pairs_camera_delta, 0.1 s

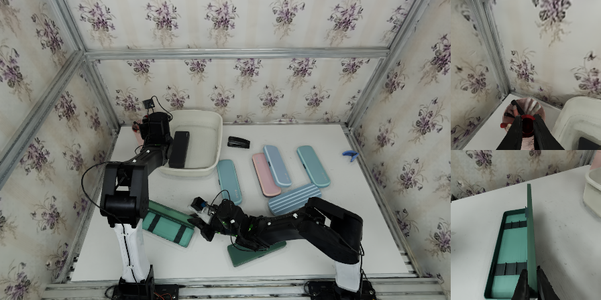R -113 232 840, -87 -2 50, 38 -67 63, 8. L -308 -123 976, -52 -53 66, 85 -31 42, 10. Camera 878, 1 -64 -77

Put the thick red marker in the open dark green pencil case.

R: position x=+0 y=+0 z=+0 grip=-8 | L: position x=-2 y=-39 z=-55 rotation rx=+5.7 ry=-1.2 rz=-2.3 grip=-10
